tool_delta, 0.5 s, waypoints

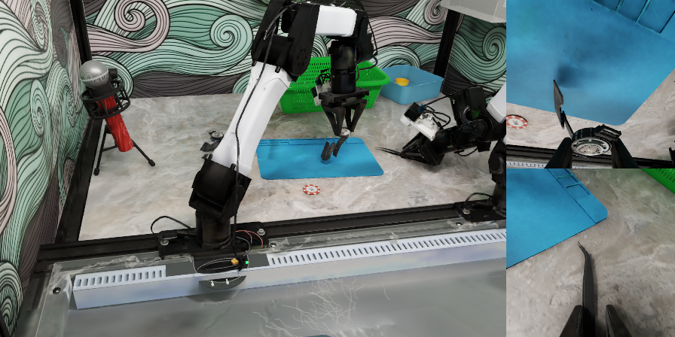R 397 542 1010, -60 57 56, 53 -23 81, 22. L 224 465 980, 10 98 -16, 89 -2 45, 36. Camera 557, 1 51 86, 100 -2 0

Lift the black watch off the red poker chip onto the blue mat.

R500505499512501517499 L500500500500500500496
